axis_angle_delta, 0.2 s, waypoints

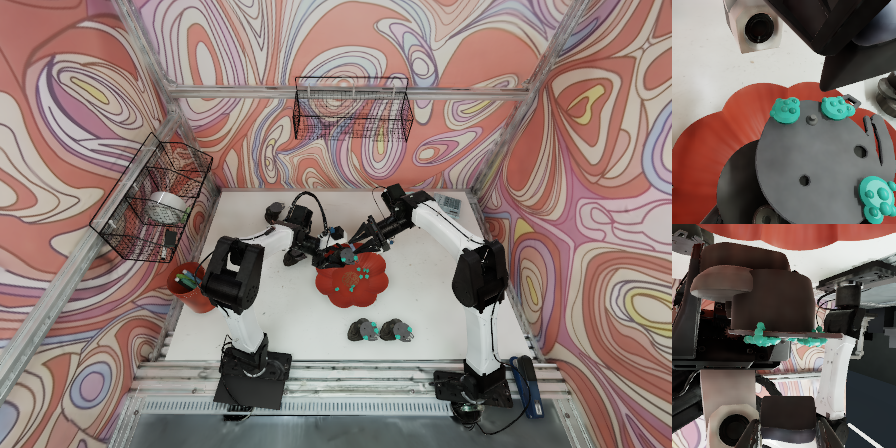R 307 48 211, -40 83 -40, -89 -45 -4, 30. L 320 87 120, 2 -86 -51, -100 -6 6, 56. Camera -143 55 895, 61 7 -79, 10 -99 0

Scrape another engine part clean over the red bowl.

right position: -0.1 1.5 -3.1; rotation: -0.55 0.52 0.65 1.7; gripper: 0.0
left rotation: 0.94 -0.29 -0.16 0.1; gripper: 1.6
